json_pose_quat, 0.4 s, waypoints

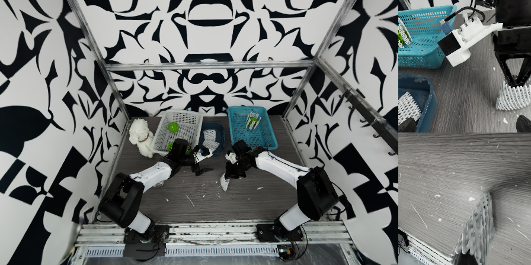R 239 -76 90, -5 49 -87, 4 -87 -50, 0. L 299 13 155, 22 -88 -42, -97 -16 -17, 90. Camera -127 63 907, 63 0 -78, -1 -100 0
{"right": {"position": [0.239, -0.076, 0.090], "rotation": [0.256, -0.966, -0.026, 0.018], "gripper": 0.000}, "left": {"position": [0.299, 0.013, 0.155], "rotation": [0.291, 0.613, -0.577, 0.455], "gripper": 0.090}}

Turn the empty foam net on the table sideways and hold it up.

{"left": {"position": [0.331, 0.060, 0.169], "rotation": [0.193, 0.658, -0.628, 0.369], "gripper": 0.092}}
